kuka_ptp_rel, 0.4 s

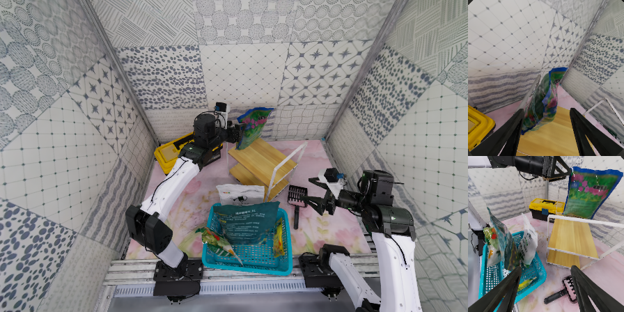R joints -10 43 65 -65 -56 -39, 183 -191 345, 54 75 -39, 81 -58 2, 73. L joints -27 93 96 -12 12 -12, 449 46 413, 76 -62 -18, -57 -78 27, 71. Camera -107 66 894, 63 -1 -78, -3 -100 -1

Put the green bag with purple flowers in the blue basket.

R: GRIP(73.9)
L: PTP_REL {A1 -1.53, A2 10.99, A3 13.32, A4 -2.27, A5 -1.39, A6 -0.35}
L: GRIP(69.8)
